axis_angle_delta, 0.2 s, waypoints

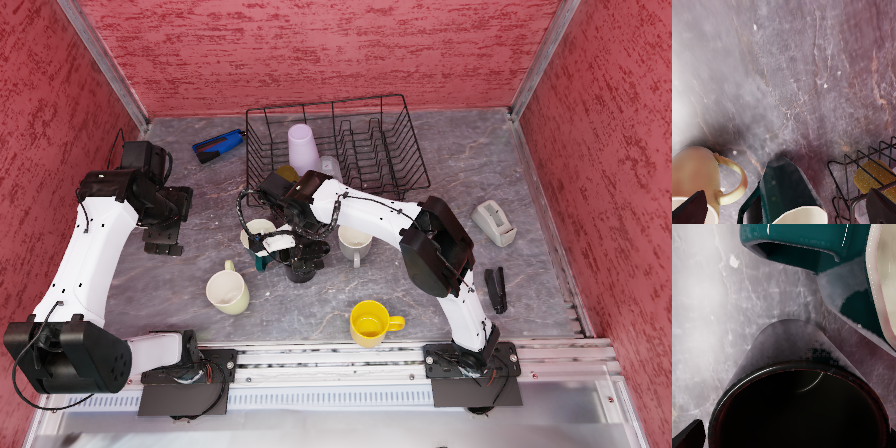R 226 59 91, -3 17 -99, 98 19 0, 94. L 248 302 186, 27 -1 -96, 96 -11 26, 93. Camera -159 -29 889, 50 1 -87, -2 -100 -2

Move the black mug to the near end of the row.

right position: 0.3 1.2 -0.7; rotation: -0.55 -0.31 -0.77 0.6; gripper: 8.4
left position: 0.0 0.0 0.1; rotation: -0.22 0.60 0.77 0.6; gripper: 9.4
